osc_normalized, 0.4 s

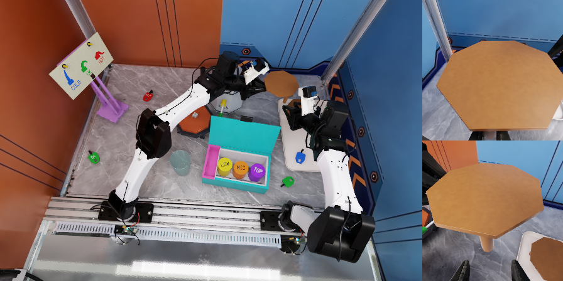R 364 -281 248, 85 38 -38, 40 -92 -2, 39. L 442 -186 255, 16 -94 -29, -99 -17 1, 13. Camera -141 -9 913, 46 1 -89, 6 -100 2

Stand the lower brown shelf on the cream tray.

[0.063, 0.041, -0.038, 0.005, 0.023, 0.014, 0.17, -0.005, -0.001, 0.005, -0.003, -0.001, -0.007, 1.00]
